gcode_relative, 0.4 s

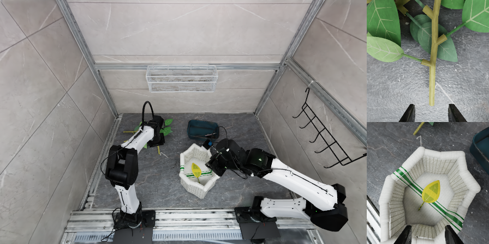R 182 -67 251, 41 45 -80, 73 -68 -1, 37. L 390 217 99, 24 5 -97, 20 -98 0, 37. Camera -127 77 902, 65 -3 -76, -4 -100 1

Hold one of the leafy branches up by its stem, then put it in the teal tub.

T1 G91 G1 X0.0 Y0.0 Z0.0 A0.0 B0.0 C0.0 S38.3
T2 G91 G1 X2.5 Y-1.3 Z-45.5 A0.0 B0.5 C0.1 S36.3
